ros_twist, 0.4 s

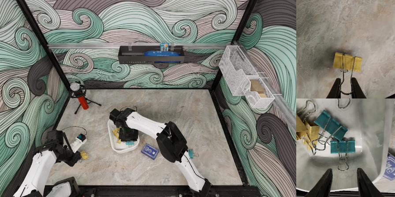R 268 49 72, 2 2 -100, 4 -100 -2, 37. L 173 323 65, 27 -14 -95, -49 -87 -1, 18. Camera -134 -60 893, 66 0 -75, 0 -100 0

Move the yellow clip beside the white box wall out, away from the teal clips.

right_twist: {linear: {x: -0.001, y: 0.000, z: -0.024}, angular: {x: -0.01, y: 0.00, z: 0.00}}
right_gripper: {position: 0.038}
left_twist: {linear: {x: 0.000, y: -0.002, z: -0.029}, angular: {x: 0.00, y: -0.01, z: 0.00}}
left_gripper: {position: 0.000}
